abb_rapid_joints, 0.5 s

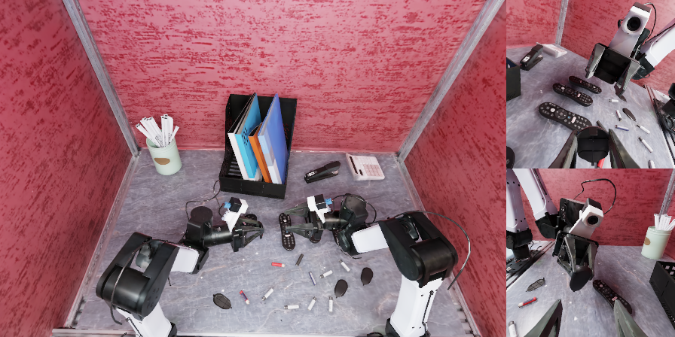R joints 17 112 42 73 -73 2, 317 -42 165, 0 100 -1, 100 0 1, 52. L joints -20 97 29 55 54 -10, 302 53 146, 26 -95 -14, -89 -30 35, 33. Camera -111 81 910, 65 -1 -76, -1 -100 1
T_ROB_R: MoveAbsJ [16.8,111.9,41.6,72.9,-73.4,2.4], vmax, fine, tool0;
T_ROB_R: g_MoveTo 51.9;
T_ROB_L: MoveAbsJ [-19.9,97.3,29.4,54.6,53.9,-10.4], vmax, fine, tool0;
T_ROB_L: g_MoveTo 33.0;

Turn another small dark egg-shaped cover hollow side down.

T_ROB_R: MoveAbsJ [17.2,112.3,40.6,75.4,-72.9,3.6], vmax, fine, tool0;
T_ROB_R: g_MoveTo 53.0;
T_ROB_L: MoveAbsJ [-22.7,107.9,43.5,65.5,66.4,-1.6], vmax, fine, tool0;
T_ROB_L: g_MoveTo 0.0;
